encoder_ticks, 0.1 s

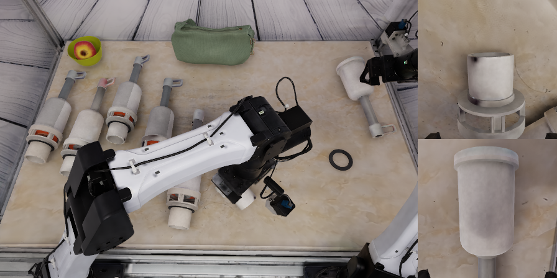R joints -19 126 114 -56 -12 -25, 500 -451 124, 42 7 -90, 12 -99 -2, 85. L joints -61 126 116 -82 0 76, 203 -63 115, -1 2 -100, -68 73 2, 74. Camera 5 1 695, 47 2 -88, 1 -100 -1
1827,3484,3346,1414,1913,1768,85,1353,3478,3368,1115,2049,2914,74

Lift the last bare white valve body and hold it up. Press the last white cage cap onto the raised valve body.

1831,3499,3309,1484,1923,1763,86,1331,3486,3365,1133,2048,2884,74
